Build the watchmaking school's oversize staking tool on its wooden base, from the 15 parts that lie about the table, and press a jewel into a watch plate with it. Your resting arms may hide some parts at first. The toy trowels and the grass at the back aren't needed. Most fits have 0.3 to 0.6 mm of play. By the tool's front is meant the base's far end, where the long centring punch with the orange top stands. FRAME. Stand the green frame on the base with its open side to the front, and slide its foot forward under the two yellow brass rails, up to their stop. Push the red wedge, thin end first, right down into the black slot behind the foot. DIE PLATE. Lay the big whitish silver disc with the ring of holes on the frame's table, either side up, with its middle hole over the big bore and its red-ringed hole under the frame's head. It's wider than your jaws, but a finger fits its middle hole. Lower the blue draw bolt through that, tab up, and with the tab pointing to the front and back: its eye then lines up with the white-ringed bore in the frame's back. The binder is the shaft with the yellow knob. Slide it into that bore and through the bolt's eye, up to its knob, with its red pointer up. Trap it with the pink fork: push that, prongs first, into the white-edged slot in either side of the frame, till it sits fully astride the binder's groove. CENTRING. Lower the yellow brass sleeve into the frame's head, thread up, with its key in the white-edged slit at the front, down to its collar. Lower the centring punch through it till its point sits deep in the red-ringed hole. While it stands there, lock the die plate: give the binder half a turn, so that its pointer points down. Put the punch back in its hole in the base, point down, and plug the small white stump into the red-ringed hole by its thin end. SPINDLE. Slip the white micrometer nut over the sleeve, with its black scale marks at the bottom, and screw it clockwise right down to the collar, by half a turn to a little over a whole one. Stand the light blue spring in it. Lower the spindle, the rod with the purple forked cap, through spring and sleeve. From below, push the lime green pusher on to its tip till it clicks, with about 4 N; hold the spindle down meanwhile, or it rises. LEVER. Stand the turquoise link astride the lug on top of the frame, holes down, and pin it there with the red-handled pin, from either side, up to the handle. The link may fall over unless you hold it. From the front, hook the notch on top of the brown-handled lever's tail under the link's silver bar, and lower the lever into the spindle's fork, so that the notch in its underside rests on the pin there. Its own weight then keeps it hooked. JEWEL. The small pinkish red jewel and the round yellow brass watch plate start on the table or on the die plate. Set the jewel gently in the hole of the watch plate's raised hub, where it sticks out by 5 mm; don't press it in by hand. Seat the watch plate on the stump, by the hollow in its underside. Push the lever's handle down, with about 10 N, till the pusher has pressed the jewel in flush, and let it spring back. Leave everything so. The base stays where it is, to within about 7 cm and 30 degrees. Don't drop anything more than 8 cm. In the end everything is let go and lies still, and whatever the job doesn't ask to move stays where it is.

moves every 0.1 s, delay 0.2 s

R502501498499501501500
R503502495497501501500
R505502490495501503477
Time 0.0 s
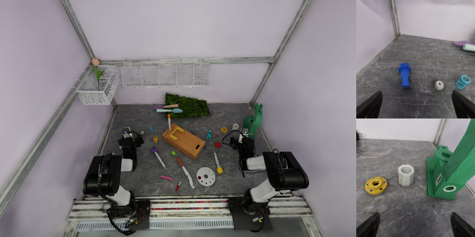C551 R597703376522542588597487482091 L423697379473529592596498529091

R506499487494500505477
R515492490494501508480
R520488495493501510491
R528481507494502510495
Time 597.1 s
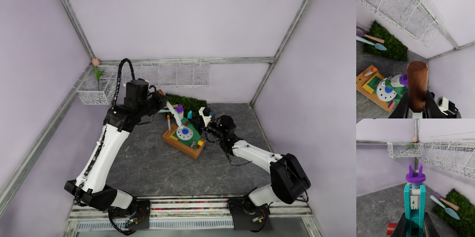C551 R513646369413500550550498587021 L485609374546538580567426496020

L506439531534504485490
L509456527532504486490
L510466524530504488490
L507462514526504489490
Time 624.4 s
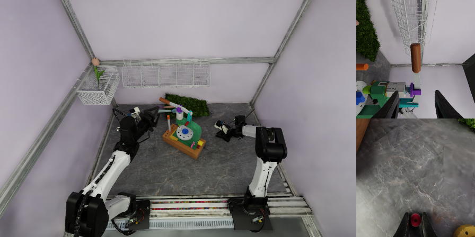C551 R565717389437572530544501590014 L474635376553501585502400499045

R500499501500500500495
R500498501501500500495
R500499501501500500508
hold
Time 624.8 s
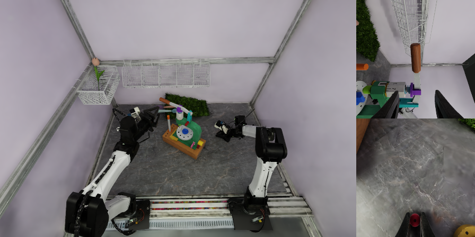C551 R565717389437572530544501590013 L474635376553501585502400499045

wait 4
R499495497499500500500
R499492494497500501500
R502480493496499500500
R504467494496499500500
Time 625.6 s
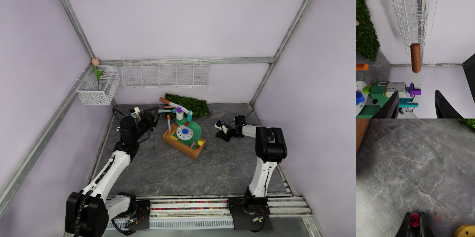C551 R565717389437572530545502589013 L474635376553501585502400499045

R514459504499498500500
R522457510502498500500
R529474513
R527491509
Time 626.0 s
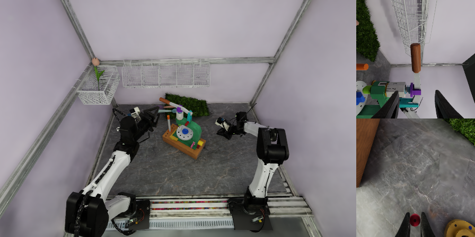C551 R567706392437572529544502590013 L474635376553501585502400499045

R519504506498497500500
R513514503496496501500
R510516501496497501500
R509511502497498501500
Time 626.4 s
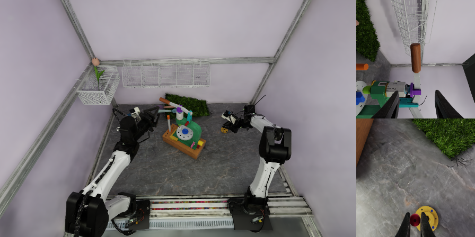C551 R575702397438572532545499589013 L474635376553501585502400499045

R508507503
R507506504
R507507504499499501500
R507509503
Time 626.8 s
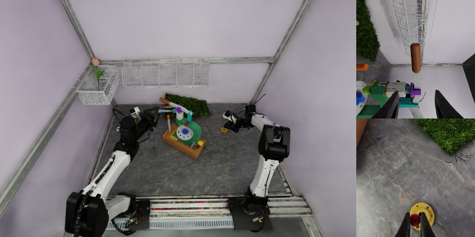C551 R578702399438572531545499589013 L474635376553501585502400499045

R507509503
R505508503499499501500
R503508500
R501508498
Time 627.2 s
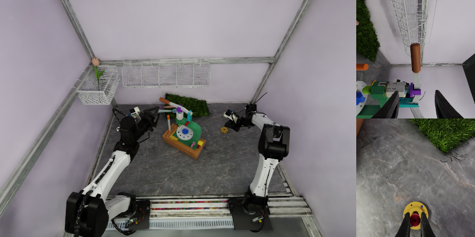C551 R580703401439572532545499589013 L474635376553501585502400499045

R501508498
R501508498
R501508498
R501507498
R501504498
hold
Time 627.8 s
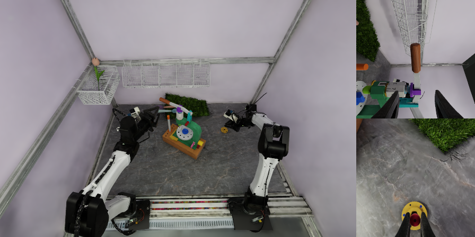C551 R580704401438572531545500589013 L474635376553500585502400499045

hold
hold
hold
R501502501
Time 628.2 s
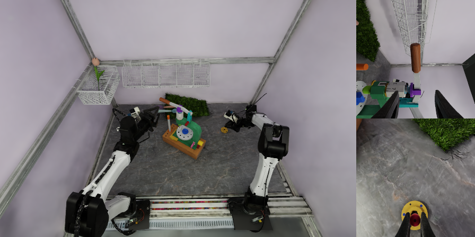C551 R580705401437572531544500590013 L474635376553500585502400499045

R501505503501500500500
R501509502
R501511502
R501511501
R500512500
R500514498
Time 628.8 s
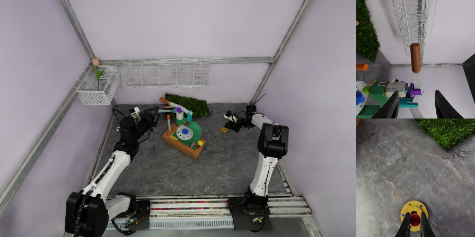C551 R580706401437572531544500590013 L474635376553500585502400499045

R499514497
R499514496
R499512496
R499510496
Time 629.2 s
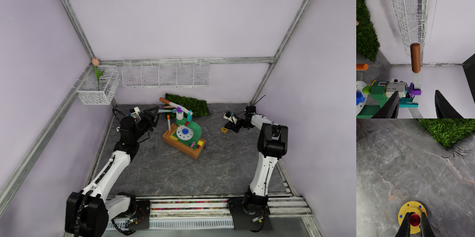C551 R580708402437571531544499590013 L474635376553500585502400499045

R499509496
R499508497
R499508496
R499508496
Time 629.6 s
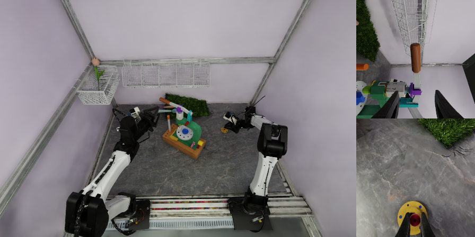C551 R580709402437571532544499590013 L474635376553500585502400499045

R499508496
R499506497
R500503499
hold
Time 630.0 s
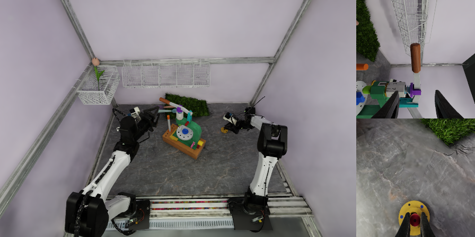C551 R580711401437571531544500590013 L474635376553500585502400499045

hold
hold
hold
R499502499499500500500
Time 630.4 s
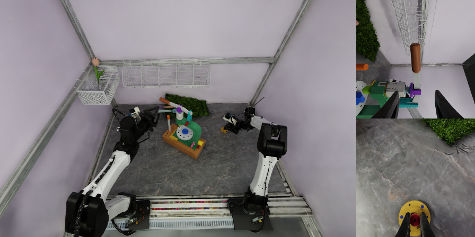C551 R580711401437571531544500590013 L474635376553500585502400499045

R498503499
R498504499
R498504500
R498504500
R498503501
R498503500
R499503500
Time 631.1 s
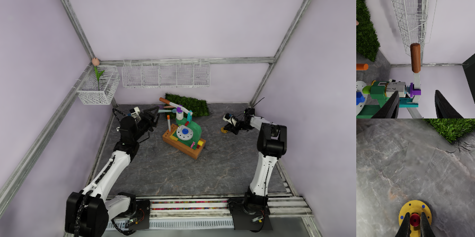C551 R580712401437571531544500590013 L474635376553500585502400499045

R499503500
R499503500
R499502500
hold
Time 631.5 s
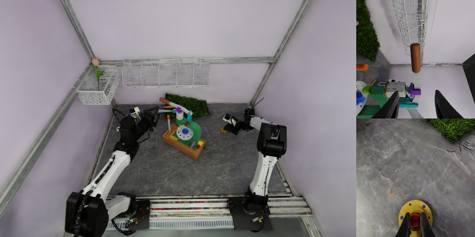C551 R580713401437571531544500590013 L474635376553500585502400499045

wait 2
R499501501
R500502501
R500502501
R500501501
hold
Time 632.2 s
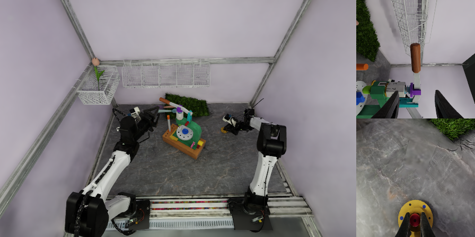C551 R580714400437571531544500590013 L474635376553500585502400499045

hold
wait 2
R500501501499500500527
R500501501499500500527
R500500500499500500516
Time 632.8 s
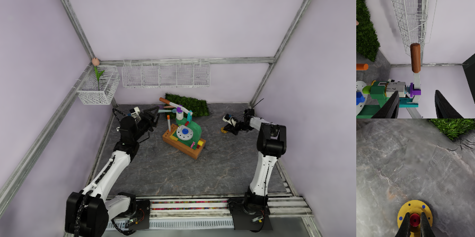C551 R580714401437571531544500590024 L474635376553500585502400499045

hold
R501496502
R501495502
R501496502
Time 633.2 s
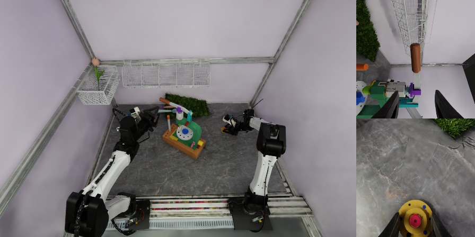C551 R580714401437571530544501590039 L474635376553500585502400499045

R500497501
hold
hold
hold
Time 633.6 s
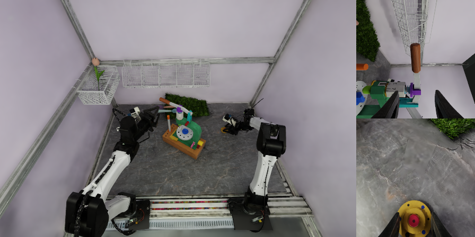C551 R580714401437572530544501590039 L474635376553500585502400499045

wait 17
R500499500501500500511
R500499500500500500511
R500499500500500500514
R500500500500500500509
R500500500500500500514
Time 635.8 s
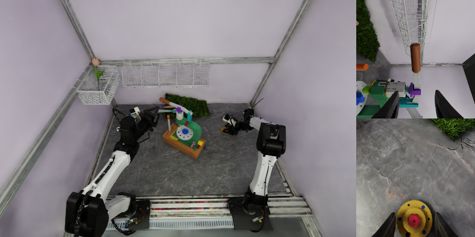C551 R580714401437572530544501590053 L474635376553500585502400499045

R500500501501500500510
R500501501501500500512
R500502500500501500507
R499504500
